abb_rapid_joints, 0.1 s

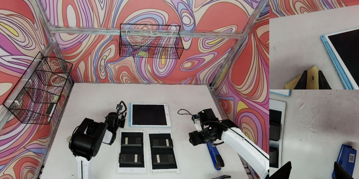R joints 12 72 51 -57 1 0, 236 -264 110, 20 2 -98, 18 -98 2, 75. L joints -19 114 39 48 -1 2, 444 166 37, 85 -25 -46, -29 -96 -3, 18. Camera -87 114 894, 66 -4 -75, -3 -100 3
T_ROB_R: MoveAbsJ [11.6,72.1,51.1,-57.0,1.5,0.0], vmax, fine, tool0;
T_ROB_R: g_MoveTo 74.9;
T_ROB_L: MoveAbsJ [-18.5,114.0,39.5,48.1,-1.5,1.7], vmax, fine, tool0;
T_ROB_L: g_MoveTo 18.0;

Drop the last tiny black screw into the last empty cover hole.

T_ROB_R: MoveAbsJ [10.8,70.7,51.2,-57.0,0.9,0.3], vmax, fine, tool0;
T_ROB_R: g_MoveTo 75.4;
T_ROB_L: g_MoveTo 17.7;
